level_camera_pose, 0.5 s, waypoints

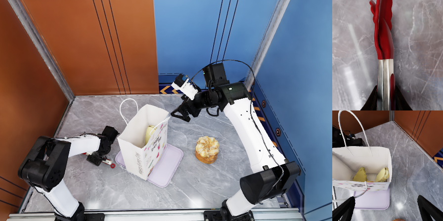R 44 516 477, -70 62 35, 46 1 89, 94. L -376 847 430, -51 83 20, 35 -2 94, 20. Camera 863, -1 75 66, 100 1 0
R511629369430562535546501589094 L406712357449583520535498594020

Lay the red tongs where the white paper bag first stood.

R511629369430562535545501589094 L407703360453586521542501591000
